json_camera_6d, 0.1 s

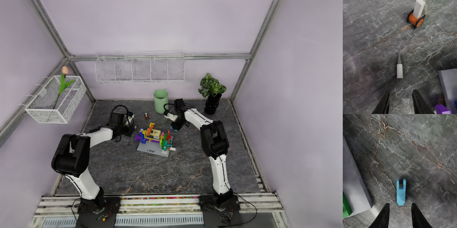R 26 85 996, -29 42 86, 56 -65 51, 33. L -271 101 985, 21 5 98, 94 28 -22, 30. Camera 878, 0 -63 -77
{"right": {"position": [0.026, 0.085, 0.996], "rotation": [-0.775, -0.630, 0.047, 0.561, -0.652, 0.510], "gripper": 0.033}, "left": {"position": [-0.271, 0.101, 0.985], "rotation": [0.281, -0.960, -0.016, 0.936, 0.278, -0.217], "gripper": 0.030}}

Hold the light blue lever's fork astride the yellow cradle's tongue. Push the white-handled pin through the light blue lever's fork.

{"right": {"position": [0.026, 0.085, 0.996], "rotation": [-0.773, -0.632, 0.044, 0.562, -0.652, 0.510], "gripper": 0.033}, "left": {"position": [-0.269, 0.098, 0.998], "rotation": [0.253, -0.968, 0.008, 0.950, 0.247, -0.190], "gripper": 0.029}}
